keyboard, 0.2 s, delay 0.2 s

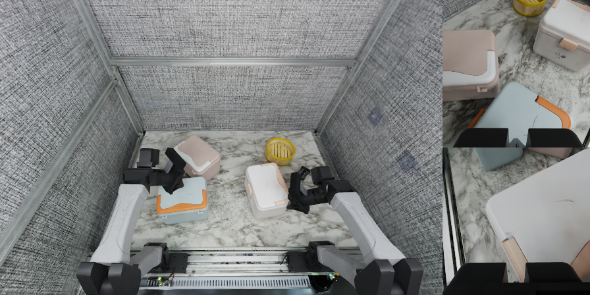R 286 767 302, -64 76 15, 31 8 95, 0. L -163 689 362, 57 71 41, 63 -6 -77, 0. Camera 900, 0 77 63, 100 0 0

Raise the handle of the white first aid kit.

R> d2 w6 L> a17 s2 q2
